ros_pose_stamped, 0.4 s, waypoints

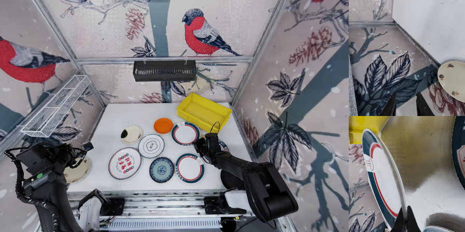R 321 -181 70, 64 44 -64, -53 -36 -77, 5. L 218 445 242, 75 35 -57, -52 -23 -82, 28. Camera -52 -56 795, 64 0 -77, -1 -100 -1
right_pose: {position: {x: 0.3210, y: -0.1812, z: 0.0697}, orientation: {x: -0.799, y: 0.424, z: -0.197, w: 0.377}}
right_gripper: {position: 0.0054}
left_pose: {position: {x: 0.2179, y: 0.4453, z: 0.2416}, orientation: {x: -0.745, y: 0.479, z: -0.249, w: 0.393}}
left_gripper: {position: 0.0279}

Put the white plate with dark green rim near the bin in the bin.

right_pose: {position: {x: 0.3255, y: -0.1785, z: 0.0805}, orientation: {x: -0.795, y: 0.414, z: -0.208, w: 0.392}}
right_gripper: {position: 0.0000}
left_gripper: {position: 0.0281}
